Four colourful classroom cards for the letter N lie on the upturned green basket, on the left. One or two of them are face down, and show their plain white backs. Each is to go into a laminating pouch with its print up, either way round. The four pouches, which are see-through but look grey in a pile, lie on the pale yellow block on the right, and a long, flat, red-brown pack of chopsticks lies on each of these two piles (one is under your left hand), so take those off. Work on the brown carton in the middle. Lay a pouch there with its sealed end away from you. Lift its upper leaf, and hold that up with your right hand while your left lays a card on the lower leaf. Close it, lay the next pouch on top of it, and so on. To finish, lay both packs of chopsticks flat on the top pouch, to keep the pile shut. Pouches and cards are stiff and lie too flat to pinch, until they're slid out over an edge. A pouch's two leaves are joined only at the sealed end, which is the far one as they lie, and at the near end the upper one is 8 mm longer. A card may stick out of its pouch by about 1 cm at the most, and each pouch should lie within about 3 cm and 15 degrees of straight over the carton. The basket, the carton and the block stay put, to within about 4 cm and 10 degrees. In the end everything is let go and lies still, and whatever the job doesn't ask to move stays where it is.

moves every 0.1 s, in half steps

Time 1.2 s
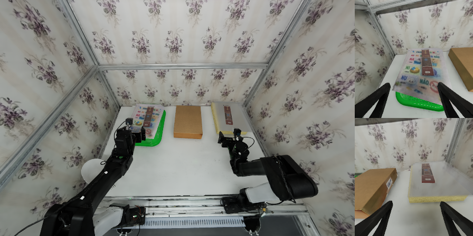C550 R576668364504514599600507495092 L429642356488530595599511509091

R507494519491502500500 L506498520492502499500
R514486537482502501500 L511496538485502495500
R525468575467504500500 L521494575468504492500
R536458600453506501500 L531494597457506487500
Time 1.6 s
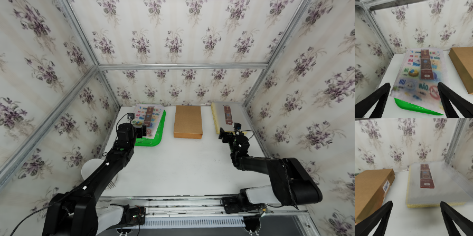C550 R579663373506520598599506492092 L431640365489537592599511508091

R541482608437506503500 L536516604450508484500
R539516599424504503500 L538548592444508483500
R539564590412504504491 L535586577439508484491
R537586584408504505491 L535604573439508485491
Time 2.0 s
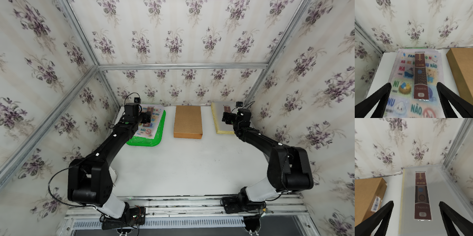C550 R586656395511544589599504486086 L436643385496556582600505502085

R531578562420502503492 L530594555447506487493
R526564540433502503500 L525576537457506489500
R513550501453500503500 L516548509471502491500
R505536485469498501500 L509524495483500494500
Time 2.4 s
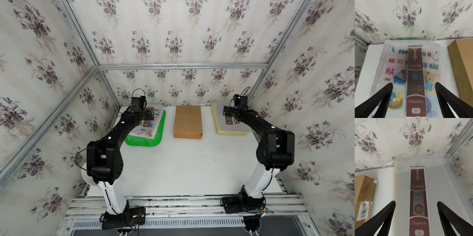C550 R590664405512567573599501483081 L439654394500571571600501498081

R501526478479498502500 L505514489489500495500
R500512489488498501500 L502506495493500497500
L503502497
R502498505
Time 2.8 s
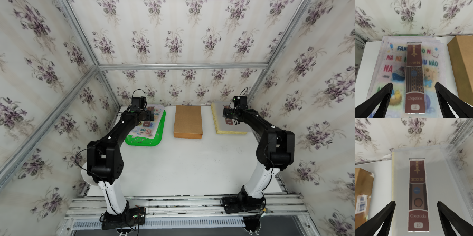C550 R590667402511572569599501483081 L439655392501573568600500498081

R502496505
L499506502
L500508500
L500506500
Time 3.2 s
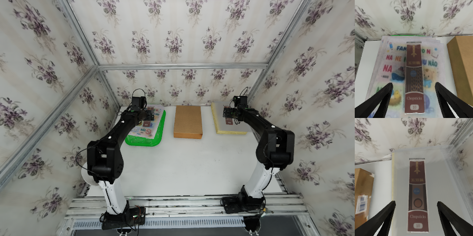C550 R590666402511572568599501484081 L439655393502574568600499498081

hold
hold
hold
R505504509 L500506511
R510512518 L500512520
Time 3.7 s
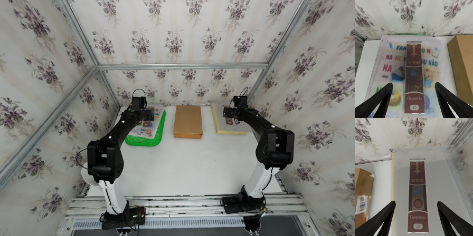C550 R590667403511572568599501484081 L440656393502574567600499498081

R516522532 L502526534
R521530540 L503538543
R514530533503500499493 L501538536503502499493
R508524521504500500493 L502532525504502500493
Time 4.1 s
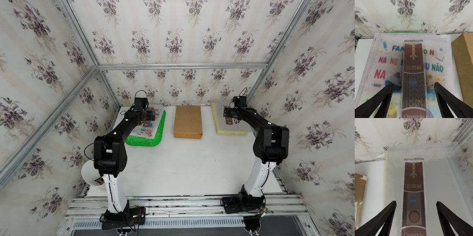C550 R593672407511574566599501483078 L440662397501575566600499498078

R500518509507500499490 L501520513507502499490
R499518506507500499494 L499518508509500500493
R497522501 L498520504
R497516501 L497516501
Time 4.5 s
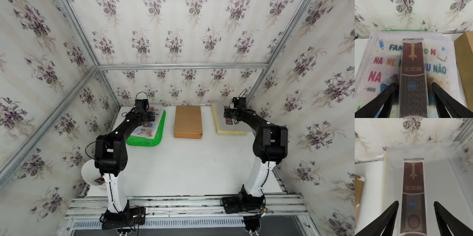C550 R594674408511573568599501483069 L440665398502574567600499498069

R497512501 L498504504
R498510499 L498502504
R496512498 L497506501
R497514497 L498506499
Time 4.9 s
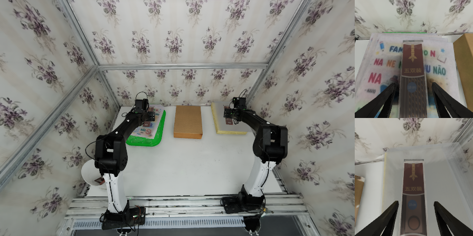C550 R594674408511572568599501483069 L440665399502573568600499498069

R499512497 L498506499
R500506500
hold
hold
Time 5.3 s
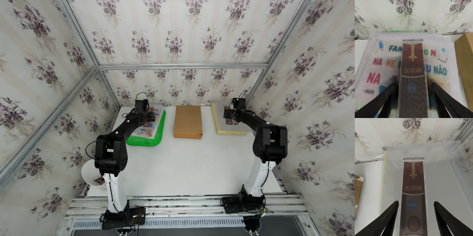C550 R594675408511572569599501483069 L440666399502573568600499498069

hold
hold
hold
R499502497500500500465 L498498499500500500466
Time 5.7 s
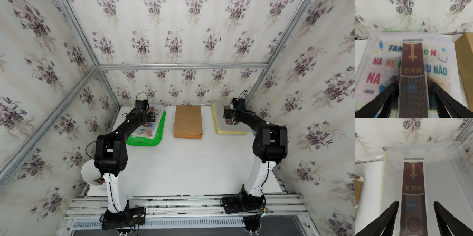C550 R594675408511572569599501483061 L440666399502573568600499498060

R501502498500500500465 L498498499500500500465
R501500498500500500481 L498498499500500500482
R501500498499500502488 L498498499499500502489
R499500497499500502488 L498498499499500502489
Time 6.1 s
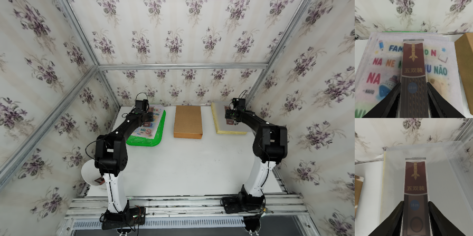C550 R594676408511572569599501483047 L440666399502573568600499498046

R499500497500500500488 L498498499500500500489
R499486497 L501484498
R501472498 L501470498
R501444498 L500442500
R501416498 L498414499
R500390500 L499390502
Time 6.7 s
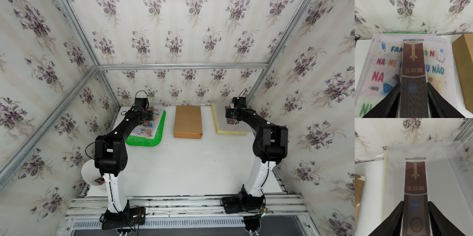C550 R594673408511574567599501483047 L440661399502575567600499498046

R501374503 L498382504
R492382479509498500490 L503400479504504500490
R483398455511496500490 L509418456506506501490
R467422417514492498490 L517448413509514500490
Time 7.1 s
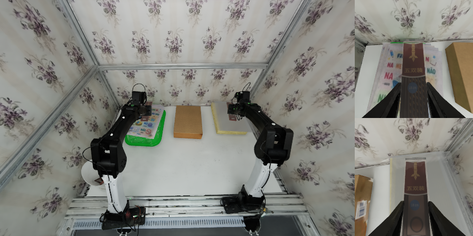C550 R594662405511573567599501483047 L440651396502574567600499498046

R453434395521488498490 L526454389515520500490
R441444383523484497490 L537452379523526497490
R437440391529482498490 L544440393532528497490
R435444387529480500490 L553446388530534496490
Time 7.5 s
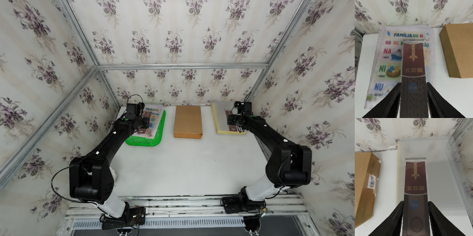C550 R585663382507573568600500490047 L441652373508574566599498489046

R432452379524478500490 L560456376525538498490
R429462371517478501490 L562468363519542497490
R428470367514478502490 L562476357514542498490
R435490372510480502490 L560486358512544499490
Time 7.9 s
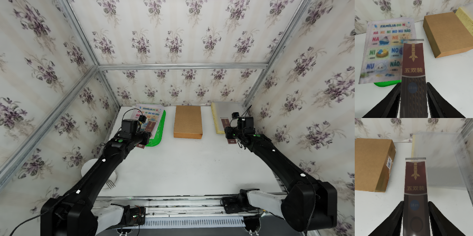C550 R574661359498569573600500503047 L449650349521571568596498472046

R443512373504482502490 L557498355507544499490
R459552407497490501490 L546534378502534501490
R475582434496498500490 L537564403497526501490
R489604462494504499490 L529598441495516502490
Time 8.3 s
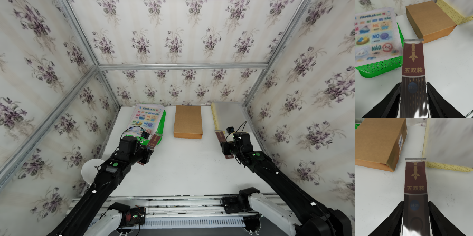C550 R566670342491572569599500512047 L454655331530571564591498459046

R493602481500508500490 L522612466497510503490
R495574506512508503490 L520604489504506500490
R494558524519508506490 L519596502511504500490
R495526535524506506490 L517576516515502496490
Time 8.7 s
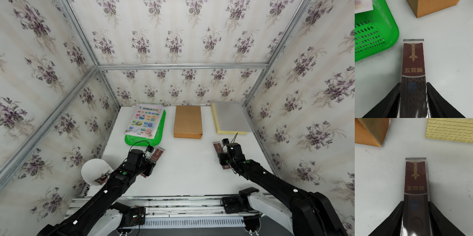C550 R566694335493578562599500511047 L456682321530579553589497454046

R493504541525506507490 L516560527520500496490
R496500533520504505490 L517530536523498493490
R498504523516504503490 L518510539523500493490
R499500517513504501490 L516502532520500494490
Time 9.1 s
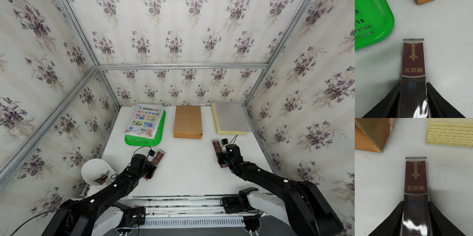C550 R565696339492573568599501511047 L456692323531577556589497455046

R501500507506504501490 L513508524515500496490
R504500502503504499524 L510504516511500496524
R504500500501504498523 L508502510507500499524
R504500502501504498517 L506500505503500499517
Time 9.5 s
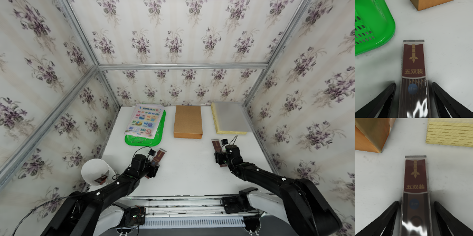C550 R565697339492572569599501510069 L457693325532574560589498454068

R502494505 L504502502
R500494504 L504500500
R500492504 L504500500
R500498504 L504506500
